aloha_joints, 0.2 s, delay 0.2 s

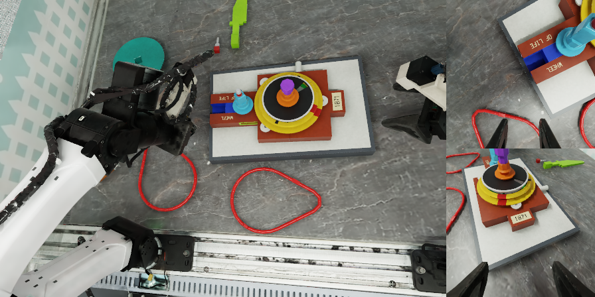R joints -1 82 39 -22 -52 -60, 283 -177 106, 28 78 -57, 95 -32 2, 71. L joints -20 63 43 -44 1 8, 242 221 118, 41 -15 -90, -43 -90 -5, 30. Camera -1 3 712, 31 21 -93, 7 -98 -20
[-0.343, 1.092, 0.747, -0.768, 0.014, 0.132, 0.32, -0.015, 1.436, 0.685, -0.385, -0.901, -1.055, 0.76]

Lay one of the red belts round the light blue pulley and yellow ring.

[-0.145, 1.150, 0.758, -0.918, 0.019, 0.219, 0.29, -0.190, 1.212, 0.453, -0.246, -0.979, -0.903, 0.77]
